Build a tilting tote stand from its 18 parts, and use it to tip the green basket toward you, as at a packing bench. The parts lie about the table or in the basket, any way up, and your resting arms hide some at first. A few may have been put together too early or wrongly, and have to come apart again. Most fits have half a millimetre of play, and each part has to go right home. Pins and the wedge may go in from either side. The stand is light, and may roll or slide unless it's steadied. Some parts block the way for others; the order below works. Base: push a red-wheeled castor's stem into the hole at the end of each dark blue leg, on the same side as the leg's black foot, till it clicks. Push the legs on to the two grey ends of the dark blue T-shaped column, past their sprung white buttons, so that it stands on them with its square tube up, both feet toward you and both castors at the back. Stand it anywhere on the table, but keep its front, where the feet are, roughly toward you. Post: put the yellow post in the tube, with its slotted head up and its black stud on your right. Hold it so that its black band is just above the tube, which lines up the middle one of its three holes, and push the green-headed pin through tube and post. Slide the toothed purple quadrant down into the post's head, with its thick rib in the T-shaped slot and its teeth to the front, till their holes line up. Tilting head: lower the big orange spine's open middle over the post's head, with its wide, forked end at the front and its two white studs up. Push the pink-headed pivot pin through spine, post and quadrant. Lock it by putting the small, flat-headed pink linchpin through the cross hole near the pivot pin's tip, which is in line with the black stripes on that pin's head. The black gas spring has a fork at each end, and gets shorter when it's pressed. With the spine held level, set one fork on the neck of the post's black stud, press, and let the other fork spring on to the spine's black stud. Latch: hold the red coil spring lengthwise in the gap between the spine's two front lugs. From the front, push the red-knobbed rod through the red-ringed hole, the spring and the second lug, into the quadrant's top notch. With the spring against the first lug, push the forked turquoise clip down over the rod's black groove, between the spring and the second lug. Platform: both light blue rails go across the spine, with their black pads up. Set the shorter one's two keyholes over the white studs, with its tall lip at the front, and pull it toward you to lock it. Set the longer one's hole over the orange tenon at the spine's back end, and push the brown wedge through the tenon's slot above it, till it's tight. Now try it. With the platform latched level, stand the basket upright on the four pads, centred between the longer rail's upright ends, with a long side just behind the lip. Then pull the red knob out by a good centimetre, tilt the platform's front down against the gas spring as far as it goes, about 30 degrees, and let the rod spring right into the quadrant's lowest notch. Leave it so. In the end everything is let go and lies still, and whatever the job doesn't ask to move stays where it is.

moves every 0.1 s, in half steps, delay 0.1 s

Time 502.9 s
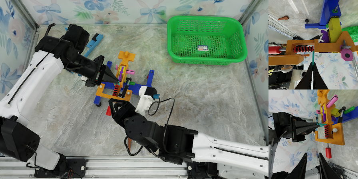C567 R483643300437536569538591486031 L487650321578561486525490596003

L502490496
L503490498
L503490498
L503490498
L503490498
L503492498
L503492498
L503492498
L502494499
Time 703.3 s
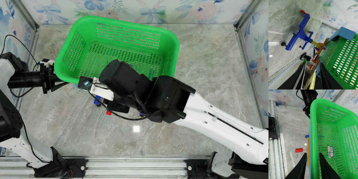C567 R480632306446573543526466590033 L438664333593530521519411542037

R506500501
R506500501
R506500501
R506500501
hold
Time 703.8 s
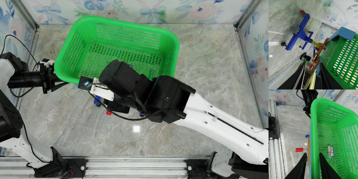C567 R481632306447573543526466591033 L438664333593530521519411542037

hold
hold
hold
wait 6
R509474492
R522448482
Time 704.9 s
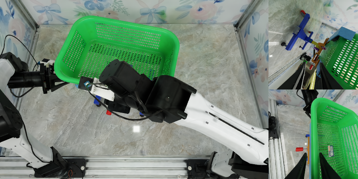C567 R481631306447573542525466591033 L438664333593530521519411542037

R524442474504496495500
R525458465508492486500
R517494466513484471500
R514518477518478461500
R511528488522476456500
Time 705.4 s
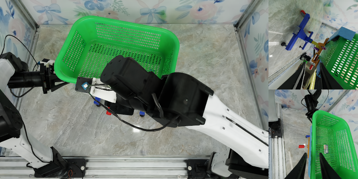C567 R482620300446573542517460590033 L438664333593530521519411542037

R515524493525474454500
R512516493526472455500
R515514493527470457500
R516516495526470455500
R517518497526470455500
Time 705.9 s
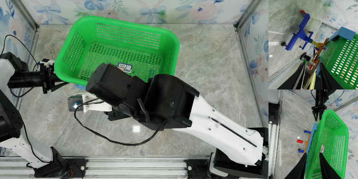C567 R482622299454577544492448585033 L438664333593530521519411542037

R512518497526468455500
R514524496525468454500
R512532493525468454500
R508542490524468452500
R507554489524468452500
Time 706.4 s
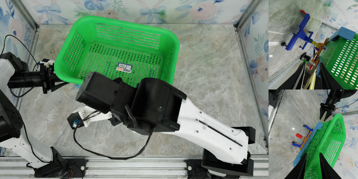C567 R482624297463580547463441572033 L438664333593530521519411542037

R502568492523470450500
R501580494521470451500
R496572498523468457500
R494570499522468460500
R496556500521468466500
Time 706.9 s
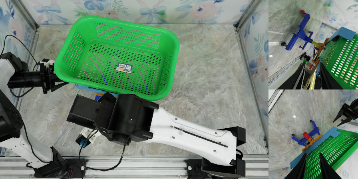C567 R482640294478585548433451555033 L438664333593530521519411542037

R499528503520476478500
R500524504517478478500
R504522502517480478500
R506524501516480476500
R507524500512484478500
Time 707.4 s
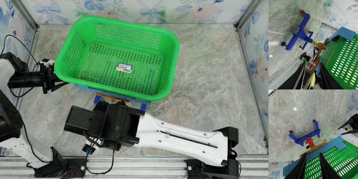C567 R480648294482584551418458540033 L438664333593530521519411542037

R508522502512486481500
R508522502510488482500
R510528501509488480500
R507524500509488480500
R507526500509490480500
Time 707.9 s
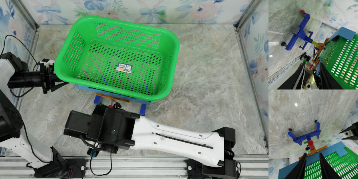C567 R479651294484583553412464531033 L438664333593530521519411542037

R507528500510490478500
R509528499509492480500
R510524501507494484500
R513518501506498487500
R513512501505498490500
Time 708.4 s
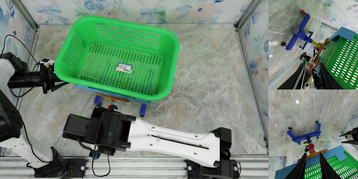C567 R479653294486583554409468526033 L438664333593530521519411542037

R513510501505500490500
R513512501505500490500
R512510500504500491500
R512508500502500492500
R507504500
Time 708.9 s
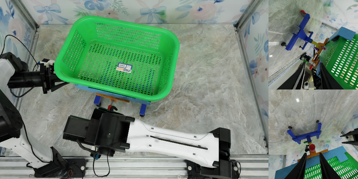C567 R479654294488582556408469525033 L438664333593530521519411542037

R504504500
R503504501
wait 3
R498510508
R496518517499500498500
R495524522
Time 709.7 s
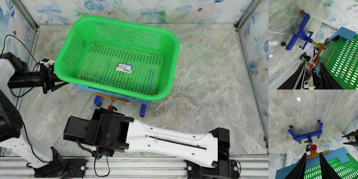C567 R480655294490582556407472524033 L438664333593530521519411542037

R492520521497500499500
R493514519
R492510514
R491512513
R491514513
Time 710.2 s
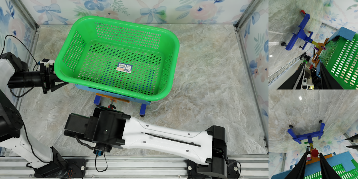C567 R480659296492582556406475524033 L438664333593530521519411542037

R492516514
R491512513497500507500
R491508508497500507500
R492502505497500507500
R492498503497500507500
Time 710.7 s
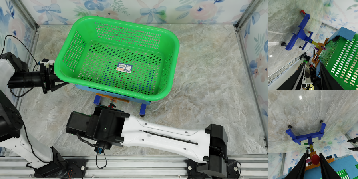C567 R480662298493582556406476524033 L438664333593530521519411542037

R494498501497500507500
R495498503496500505500
R497498502
R498496501
R497496499
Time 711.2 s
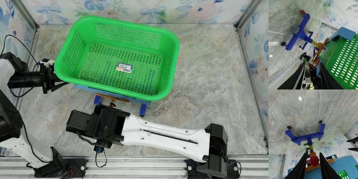C567 R479662299492583555406475524033 L438664333593530521519411542037

R497496499
R497494499
R500494500
R500494500
R500494500
R500494500501500502466
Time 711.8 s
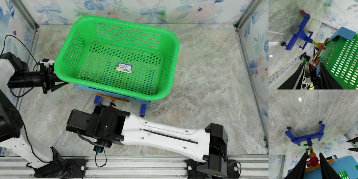C567 R479662298491583555406474524033 L438664333593530521519411542037

R500494500501502502466
R500496500501500502482
R500494500501500502482
R500496500501500502482
R500496500
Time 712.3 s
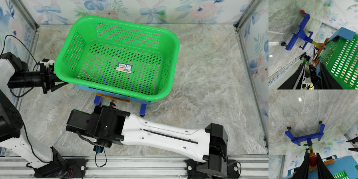C567 R479662298491583555407474524018 L438664333593530521519411542037

R500496500
R501496502
R501496502
R501496502
R500496500
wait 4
R499498494
R497498488
R498498489
R496498486
R496500482
R496500482
R495500477
R493500474
R494500475
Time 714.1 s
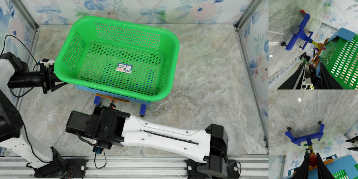C567 R479662298491583555407473525018 L438664333593530521519411542037

R494500475
R493500478
R493500478
R493500478
R493500478
R493500481
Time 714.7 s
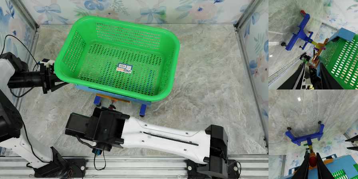C567 R479662297491582556407473525018 L438664333593530521519411542037

R494502487
R494504494
R494506499
R495504503
R495504503
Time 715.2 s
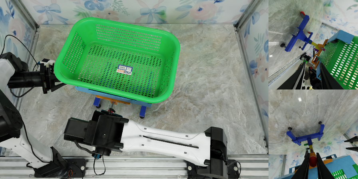C567 R479661294491583555407474525018 L438664333593530521519411542037

R497504502
R497504502
R498504501
R498504501
R498504501
R498504501
R498504501
R498504501
R498504501
R498504501
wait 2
R500508500502500499490
R499510498505500497490
R500512496
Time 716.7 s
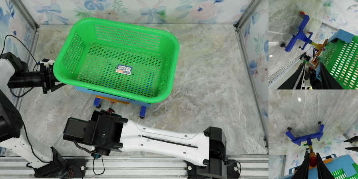C567 R478661294491582556407473525018 L438664333593530521519411542037

R499512491
R500512488
R499510487
R500510486
R500508486
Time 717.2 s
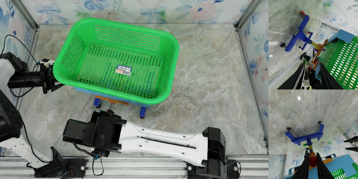C567 R478662294491582557407473525018 L438664333593530521519411542037

R501508487
R501508487
R501508487
R501508487
R501506487
R502504492
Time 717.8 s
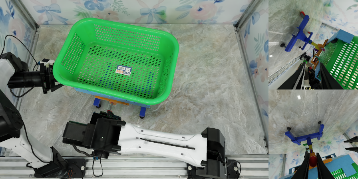C567 R478663294492581558407473524018 L438664333593530521519411542037

R501504494
R502504496
R503504498
R503504498
R503504498
R503502498
R503502498
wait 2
R501514502508500497490
R501528502517500497490
R501538506525502494490
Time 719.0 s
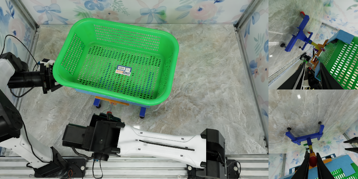C567 R478664293492580560406474523018 L438664333593530521519411542037

R500536507526502496490
R499534510525502499490
R500536514525504499490
R499538517528504499490
R498536520528504499490
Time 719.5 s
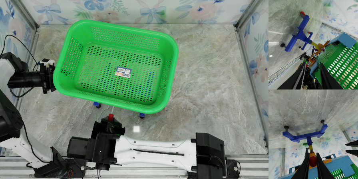C567 R479672294496568574405475517018 L438664333593530521519411542037

R500538523528504496490
R503538527528504496490
R504532528526504496490
R504526528524504497490
R505522527521504496490
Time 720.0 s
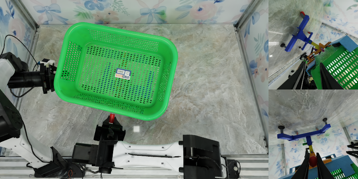C567 R479679297498555583404475514018 L438664333593530521519411542037

R505520527521502496490
R508522528520502494490
R508522528520502494490
R506520529520504494490
R506518529517504494490
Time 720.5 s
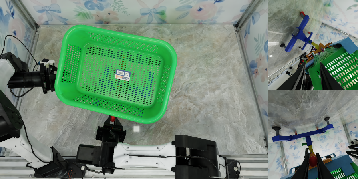C567 R479682299498547588404475511018 L438664333593530521519411542037

R507514526516504495490
R510506527511504495490
R511500529507504496490
R512494530507504496490
R514492534504504495490
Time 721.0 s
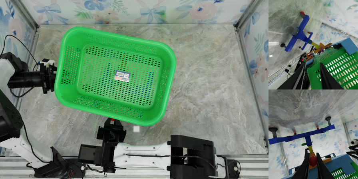C567 R479684301498542591404475510018 L438664333593530521519411542038

R514492529504504495490
R511492526
R511492521
R510492520
R510492520
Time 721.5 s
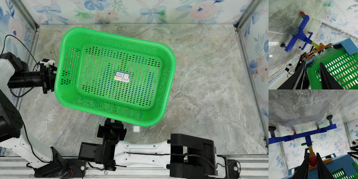C567 R480684302499541591403476510018 L438664333593530521519411542038

R510492520
R511492517
R507494512
R505494508
R505494508
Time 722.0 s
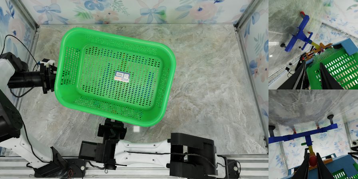C567 R480684303500541591403477510018 L438664333593530521519411542038

R504494507
R504494507
R503496505
R503496505
R503496505
R502496503
R502496503
R502496503
R502496503
R502496503
R501496502
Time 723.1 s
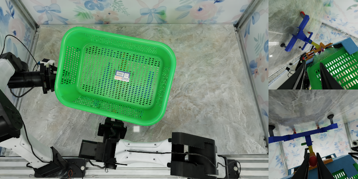C567 R480684304500541591403477510018 L438664333593530521519411542038

R501496502
R501496502
R501496502
R501496502
R502494503
R503492505
R504490507498500501490
R501490506
R502490503
R501494502
R500494500
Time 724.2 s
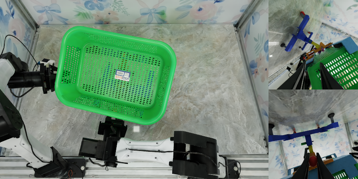C567 R481683305500542591403477510018 L438664333593530521519411542038

R500494500
R500494500
R500494500
R500494500
R500494500
R500494500
R500496500
R500496500
R500496500
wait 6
R500498500501500502514
R500498500501500502513
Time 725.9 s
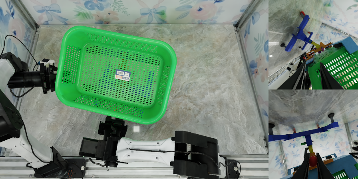C567 R481683305499543590403477510019 L438664333593530521519411542038

R500498500503500501511
R494506494
R492514491
R495516492
R495516492
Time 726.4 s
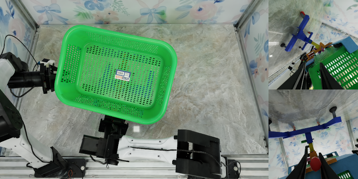C567 R482680307501540592404476512030 L438664333593530521519411542038

R495514492
R493512493
R494512494
R496512498
R496512498
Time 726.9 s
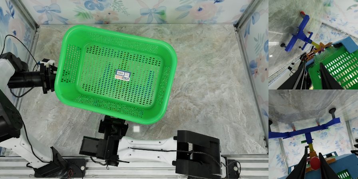C567 R482681306500540592404476511030 L438664333593530521519411542038

R499510498
R499508498
hold
hold
hold
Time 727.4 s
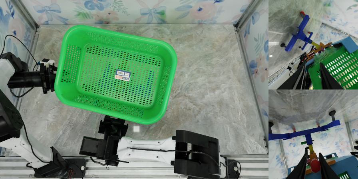C567 R481682305500541591403477510030 L438664333593530521519411542038

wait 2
R501492490
R500482481
R500474474498500501505
R501466471499502503505
R505462474499502503507
R508460471501504502505
R513456471501504502508
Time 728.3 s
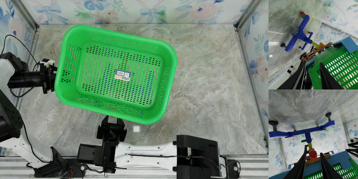C567 R480679300499542591403478509038 L438664333593530521519411542038

R511452469501504502506
R513462480
R515472493
R514482503
R510482505
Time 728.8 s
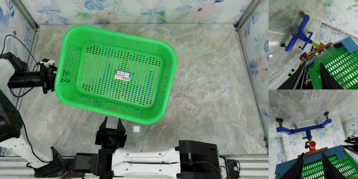C567 R481675295499543590403478509045 L438664333593530521519411542038

R508482505
R506482506
R504482507
R501482506
R500484504
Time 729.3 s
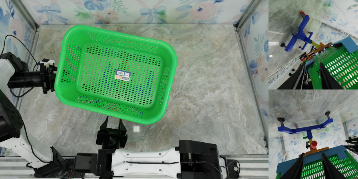C567 R482675295500543590403479510045 L438664333593530521519411542038

R499486503
R501488502
R501490502
R501492502
hold
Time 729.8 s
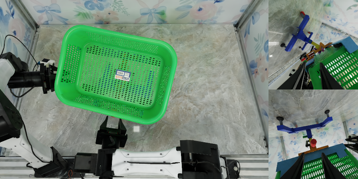C567 R481673295500542591403478510045 L438664333593530521519411542038

hold
hold
hold
hold
hold
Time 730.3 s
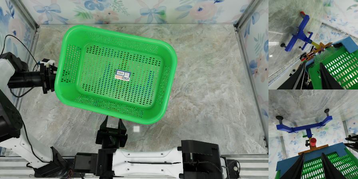C567 R481673295500542591403477510045 L438664333593530521519411542038

hold
hold
hold
hold
hold
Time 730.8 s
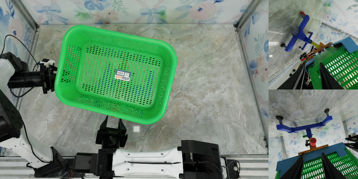C567 R481673295500542591403477510045 L438664333593530521519411542038

hold
hold
hold
hold
hold
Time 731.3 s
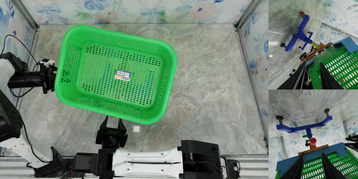C567 R481673295500542591403477510045 L438664333593530521519411542038

done
